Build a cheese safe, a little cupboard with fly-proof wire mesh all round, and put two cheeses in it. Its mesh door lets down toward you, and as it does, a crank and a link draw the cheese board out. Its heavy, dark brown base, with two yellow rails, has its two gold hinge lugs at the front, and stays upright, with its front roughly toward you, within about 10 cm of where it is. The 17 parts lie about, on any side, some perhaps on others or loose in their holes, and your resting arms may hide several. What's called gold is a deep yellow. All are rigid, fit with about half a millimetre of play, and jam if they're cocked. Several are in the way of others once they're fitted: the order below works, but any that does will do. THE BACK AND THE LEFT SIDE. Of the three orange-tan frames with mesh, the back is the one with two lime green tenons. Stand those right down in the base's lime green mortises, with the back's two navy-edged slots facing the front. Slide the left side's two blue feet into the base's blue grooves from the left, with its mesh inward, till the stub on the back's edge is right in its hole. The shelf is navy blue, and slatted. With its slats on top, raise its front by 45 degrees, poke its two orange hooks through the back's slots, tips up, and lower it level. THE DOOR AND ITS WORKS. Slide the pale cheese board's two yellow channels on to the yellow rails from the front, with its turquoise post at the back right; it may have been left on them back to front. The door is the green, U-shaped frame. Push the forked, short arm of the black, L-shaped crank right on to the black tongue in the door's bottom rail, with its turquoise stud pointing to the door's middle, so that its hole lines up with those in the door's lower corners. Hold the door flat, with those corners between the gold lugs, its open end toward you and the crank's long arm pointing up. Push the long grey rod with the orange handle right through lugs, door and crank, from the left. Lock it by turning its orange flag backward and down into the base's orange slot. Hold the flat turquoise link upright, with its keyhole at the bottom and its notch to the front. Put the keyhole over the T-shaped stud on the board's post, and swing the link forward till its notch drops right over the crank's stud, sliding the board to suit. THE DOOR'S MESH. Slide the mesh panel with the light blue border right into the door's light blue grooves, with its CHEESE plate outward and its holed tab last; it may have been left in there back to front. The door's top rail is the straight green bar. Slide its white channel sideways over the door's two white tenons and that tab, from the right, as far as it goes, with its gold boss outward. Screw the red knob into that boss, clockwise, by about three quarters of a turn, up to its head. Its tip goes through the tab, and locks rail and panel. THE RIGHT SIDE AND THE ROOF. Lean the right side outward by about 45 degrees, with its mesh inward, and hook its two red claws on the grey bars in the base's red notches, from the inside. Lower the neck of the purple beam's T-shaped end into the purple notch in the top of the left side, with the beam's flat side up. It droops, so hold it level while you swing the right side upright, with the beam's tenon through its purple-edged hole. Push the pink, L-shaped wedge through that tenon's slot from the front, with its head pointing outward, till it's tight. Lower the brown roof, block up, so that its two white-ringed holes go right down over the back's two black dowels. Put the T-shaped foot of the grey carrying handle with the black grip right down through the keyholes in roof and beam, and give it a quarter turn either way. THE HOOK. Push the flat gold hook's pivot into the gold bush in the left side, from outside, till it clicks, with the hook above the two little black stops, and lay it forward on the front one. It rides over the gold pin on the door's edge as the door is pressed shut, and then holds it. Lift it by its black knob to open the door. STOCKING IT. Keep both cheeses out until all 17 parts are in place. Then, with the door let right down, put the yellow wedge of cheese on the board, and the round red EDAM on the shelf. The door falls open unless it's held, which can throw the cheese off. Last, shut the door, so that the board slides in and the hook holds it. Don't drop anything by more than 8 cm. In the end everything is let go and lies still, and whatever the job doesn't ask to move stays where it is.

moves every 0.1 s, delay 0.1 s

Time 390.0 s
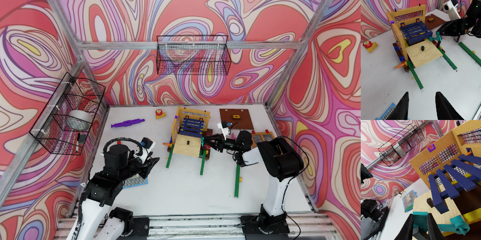C551 R528684369402498521516558580019 L473660333556551565576499435033

R500501501499500500527
R500500501500500500522
R500495501
R500493501
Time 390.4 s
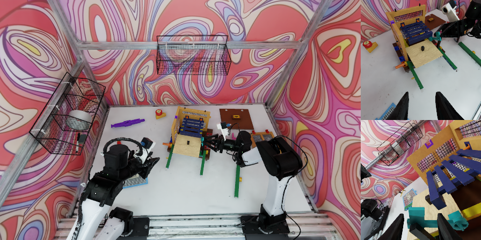C551 R528686369402500520516560578045 L473660333556551565576499435033

R500493501
R500493501
R515494500502503500500
R530495498501504500500
R542496495501506499500
R534495495501504500500
R531497495499508498493
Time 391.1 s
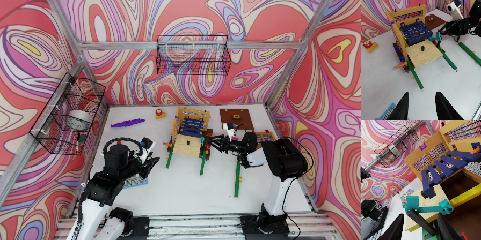C551 R537686369403501526521561576045 L473660333556551565576499435033

R532501497497512496493
R537504499494517493495
R541507505492521491500
R540513507489522489500
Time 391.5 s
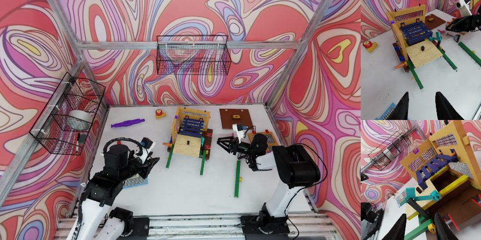C551 R549684368408505540534561572038 L473660333556551565576499435033

R540519507487522488500
R541523506485522486500
R541525504484521485500
R541525502483520484500
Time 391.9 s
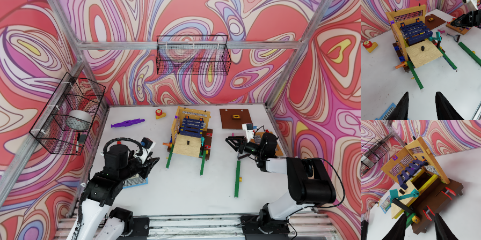C551 R560686371419517556553561559038 L473660333556551565576499435033

R541523503483518483500
R542520504482517482500
R542518503482516481500
R542518500481514481500
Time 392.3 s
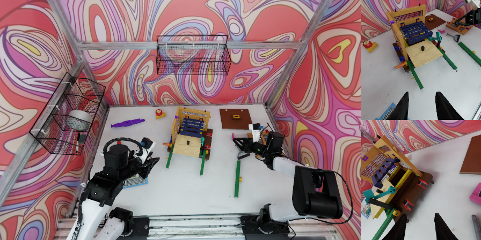C551 R574691374437540566574557536038 L473660333556551565576499435033

R542519497481513481500
R542519496480511480500
R541519495479509480500
R541519495478508480500
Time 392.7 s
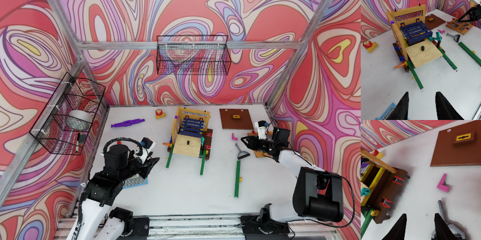C551 R584693376452558566586547521038 L473660333556551565576499435033

R541523493476507481500
R541524491474505482500
R541522490474504482500
R540520489474502483500
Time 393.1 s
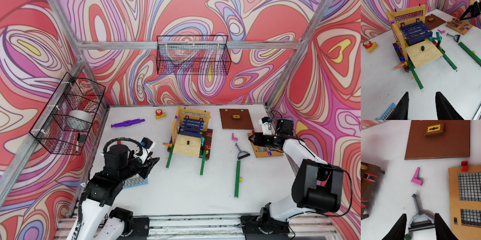C551 R598696378471578555595531506038 L473660333556551565576499435034

R539520487473501483500
R538519486472500484500
R538519485471499485500
R526515483478499490500
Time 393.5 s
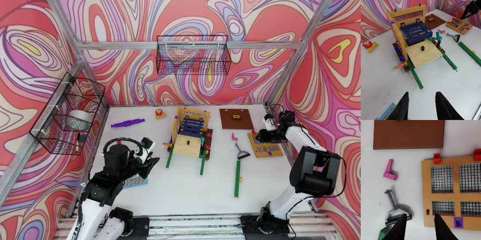C551 R609700380484590539599517501038 L473660333556551565576499435034

R523513481478498491500
R520511481479497492500
R522509487480497493500
R516509486484498495500
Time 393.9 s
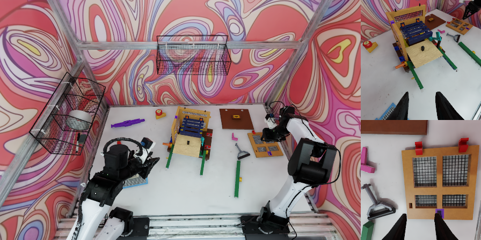C551 R617702380493597522600506502038 L473660333556551565576499435034

R513509483485498496500
R511507484486498497500
R511506488487498497500
R511507489487499498500
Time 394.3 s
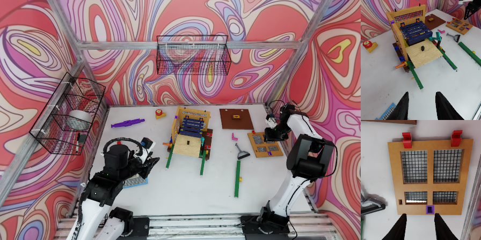C551 R621703379497599515600503503038 L473660333556551565576499435034

R510507488487499498500
R510507487487499498500
R509506487488499498500
R506505487490499499500
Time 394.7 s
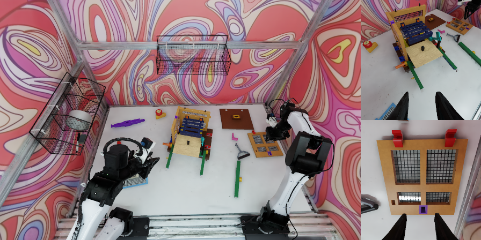C551 R624704380499600508600500505038 L473660333556551565576499435034

R503504487491500500500
R501504488493500500500
R501504489493500500500
R501504490494500500500
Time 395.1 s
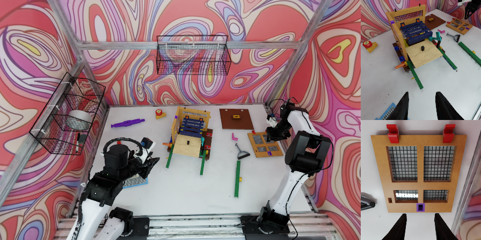C551 R625704379500600505600499506038 L473660333556551565576499435034

R501504490494501501500
R500504492495501501500
R500502494497501501500
R500501496
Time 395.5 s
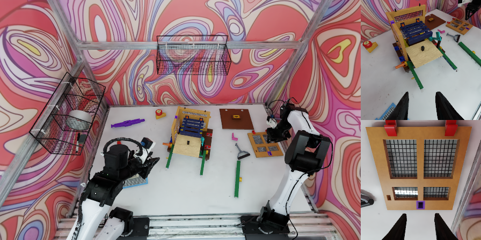C551 R625705377500600501600500506038 L473660333556551565576499435034

hold
hold
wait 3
R500513500
R500523500500500500500
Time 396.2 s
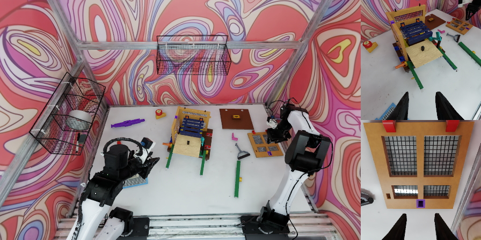C551 R625706377500600500600500505038 L473660333556551565576499435034

R500530500
R501524502
R501522504
R501519505
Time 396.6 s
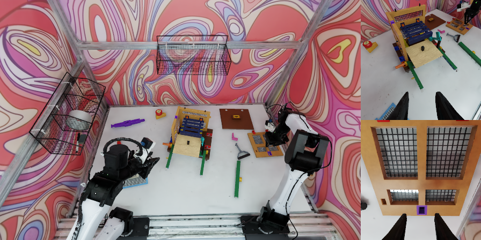C551 R625712375499600499600501505038 L473660333556551565576499435034

R501519504
R501519504
R501517503
R501513502
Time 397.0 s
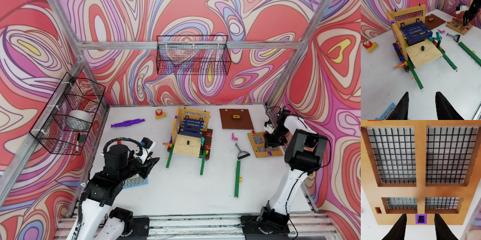C551 R625717376500600499600500505038 L473660333556551565576499435034

R500512502
R500513502
R500515501
R500514500
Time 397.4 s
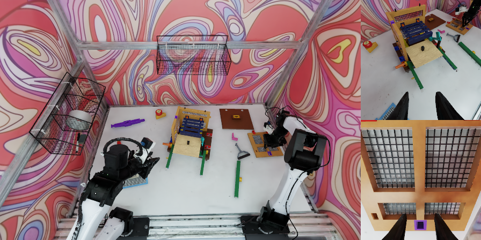C551 R625718376500600500600500505038 L473660333556551565576499435034

R499511500
R500508501
R500507501
R499507500
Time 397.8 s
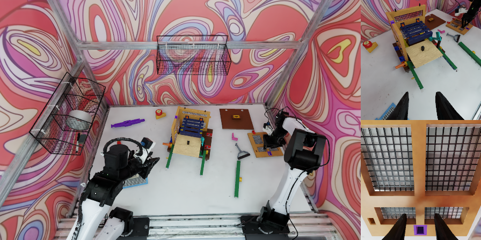C551 R625720376500600500600500505038 L473660333556551565576499435034

R499506500
R499506499
R500503500
hold
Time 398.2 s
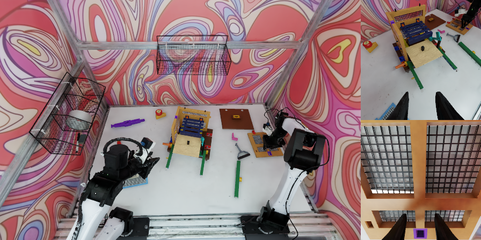C551 R625721376500600500600500505038 L473660333556551565576499435034

hold
hold
hold
R500500500499500500463
R500500500499500500463
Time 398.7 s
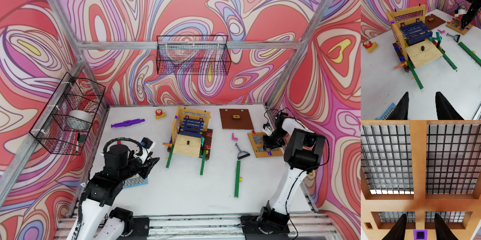C551 R625722376500600500600500505027 L473660333556551565576499435034

R500500500500500500485
R500499500500500500490
R500499500500500500490
R500499500500500500490
R500495500
R500491500
R500482500
R500474500
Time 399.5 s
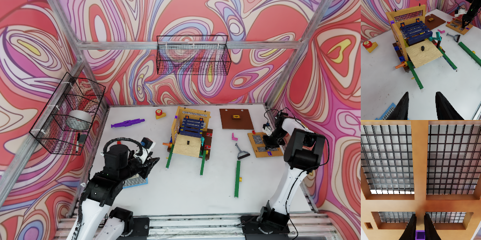C551 R625721376499600499600501505012 L473660333556551565576499435034

R500464502
R501456503
R500463502
R500471500
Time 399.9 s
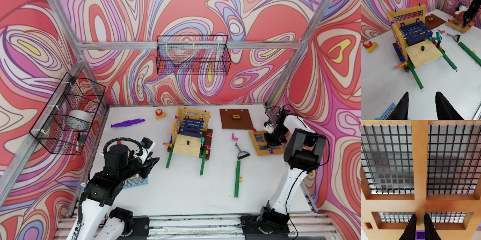C551 R625714377499600498600501505012 L473660333556551565576499435034

R499479499
R500480500503500499490
R501480503504500498490
R501480504505500498490
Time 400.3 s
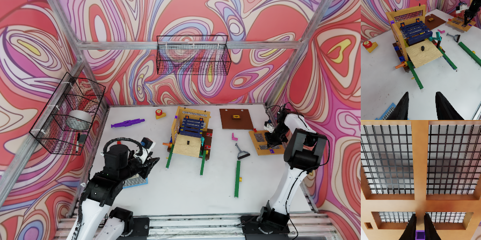C551 R625714375498600495600502505012 L473660333556551565576499435034

R501480505505500498490
R501483505505500499490
R501490504503500499490
hold
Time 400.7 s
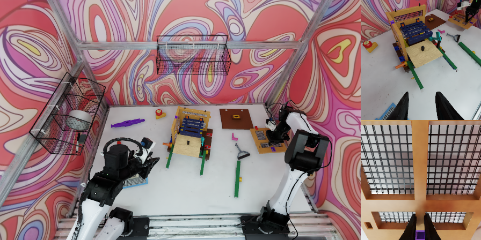C551 R625709376500600499600500506012 L473660333556551565576499435034

R499504499
R499504499
R500504499
R500504499
R500504499
R499504499
R500504499
R500504499
R500504499
R499503499
R499503499
R500503499
R500503500
R500502500
R500502500
R488493499503495499490 L505493503496501497500
R476484498506490499490 L511486507491502494500
R471476498508488498490 L514481509489502492500
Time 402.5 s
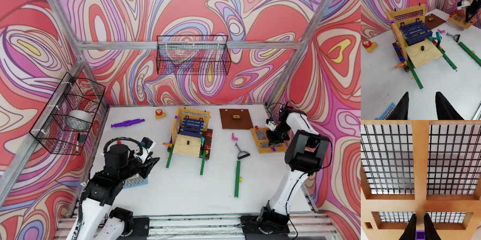C551 R624710375500600499600500506012 L473660334557552564576497435034

R465462503514484497490 L518477511487503489500
R464456506518483496490 L519478509485503488500
R471464505516486497490 L517481506486503489500
R469468504515485498490 L517482508485503488500
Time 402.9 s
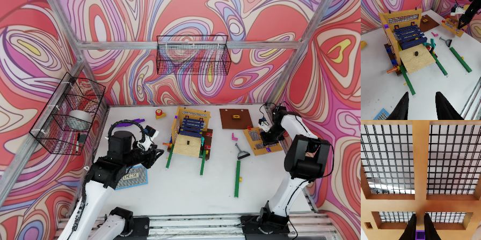C551 R613703372502600506598497521012 L478654339563555556574483434034

R467471504515484498490 L518483509482503488500
R471475504513486499490 L515482507485503489500
R467471505515485499490 L510487502490502492500
R465469506517484499490 L504495495494501495500
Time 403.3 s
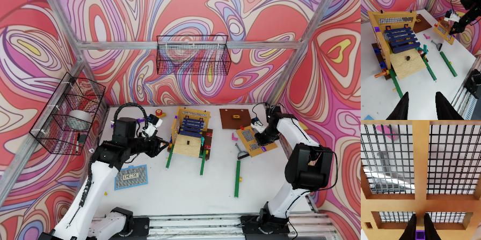C551 R604698371502599515594493534012 L483650344569556546570467437034

R470473505515486499490 L502496494496501497500
R466471505516485500490 L501496495498501498500
R464471506518484500490 L501495496
R469475505515486500490 L501495497
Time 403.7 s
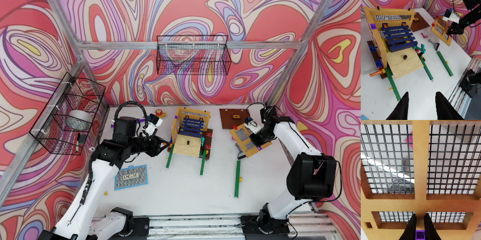C551 R595693369501597525588487546012 L484650343570556544569463437034

R465472506517485501490 L500495498
R463470508518484501490 L500496499
R468475506516486501490
R464472506517485502490
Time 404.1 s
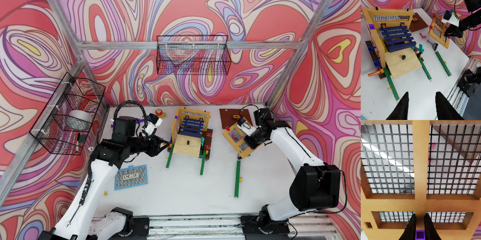C551 R585689367498594534580482557012 L484649343571555543568462437034

R462471506519484502490
R468474507517487502490
R463472506518485503490
R461470508519485503490
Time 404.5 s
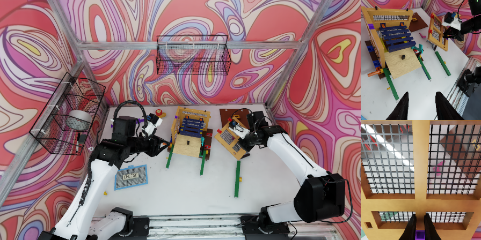C551 R575686366492590542571476566012 L484649343571555543568462437034

R467473507517487503490
R462471507519485504490
R461470507520485504490
R467472507518487504490
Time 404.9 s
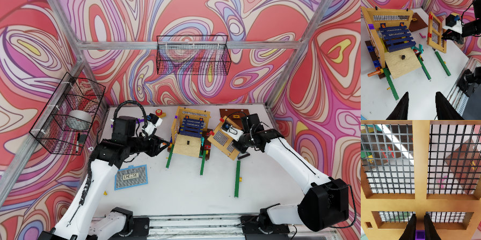C551 R565683364485586548561470573012 L484649343571555543568462437034

R461469507520486505490
R459467508522485505490
R465470508519488505490
R461468507520486506490
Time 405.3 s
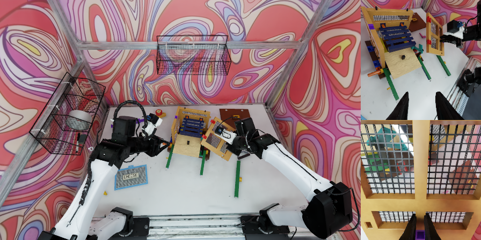C551 R555681362477581554550463578012 L484649343571555543568462437034

R459466508522486507490
R466468507520488507490
R460465506521486508490
R457463507523486509490
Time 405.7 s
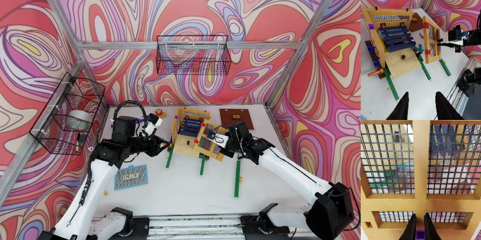C551 R545679361468576557539456581012 L484649343571555543568462437034

R463465507521488509490
R458464505522486509490
R456462505523485511490
R461463506521488511490
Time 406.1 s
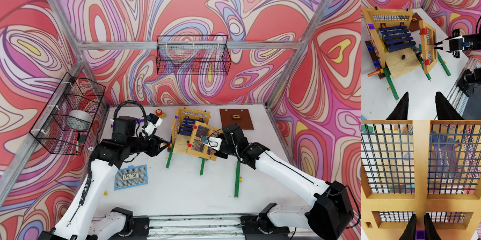C551 R534678360458567561529447579012 L484649343571555543568462437034

R458464504520487511490
R459465505520487511490
R459468504519487511490
R467472504515490510490
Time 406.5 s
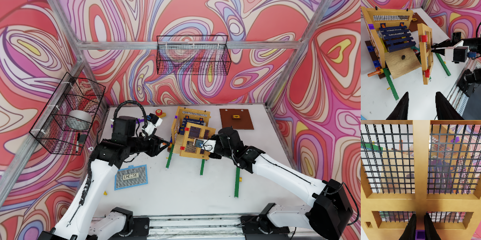C551 R526675359449559562522439576012 L484649343571555543568462437034

R471474505514491510490
R473473505514492511490
R473475504514492511490
R474475502513492510490
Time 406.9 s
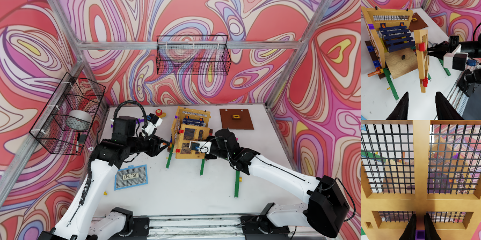C551 R520675359443554562518435574012 L484649343571555543568462437034

R475473503512493510490
R477472503512493510490
R478473503511493510490
R478474502511493510490
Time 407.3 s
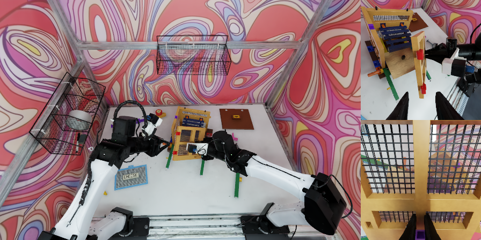C551 R516675358439551561516432572012 L484649343571555543568462437034

R480475502510494510490
R483475501509495509490
R486475502509496509490
R488474502508497508490
